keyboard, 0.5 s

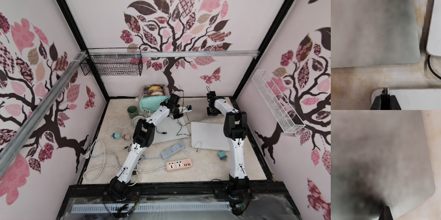R 393 848 663, 37 90 25, 93 -34 -14, 0. L 126 821 643, 56 77 31, 12 30 -95, 10. Camera 877, 0 77 64, 100 1 0

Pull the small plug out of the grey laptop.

R> r29 s1 L> a17 f3 s40 i1 l1 x4
